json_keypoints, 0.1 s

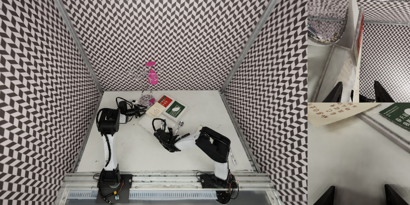R 324 1 26, 82 7 -57, 13 -99 7, 65. L 481 141 62, 31 -95 -12, 8 -10 99, 47. Camera -108 61 881, 63 1 -78, 0 -100 -1
{"right": {"points": [226.1, -6.7, 94.4, 318.7, 43.5, 22.9, 329.9, -40.6, 28.9]}, "left": {"points": [444.6, 254.3, 75.6, 484.0, 137.7, 94.8, 478.4, 144.1, 28.3]}}

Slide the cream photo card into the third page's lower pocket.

{"right": {"points": [223.3, -11.4, 85.2, 311.5, 37.4, 7.5, 323.8, -46.3, 15.3]}, "left": {"points": [427.0, 285.6, 102.5, 467.4, 167.8, 109.8, 458.2, 180.1, 43.7]}}
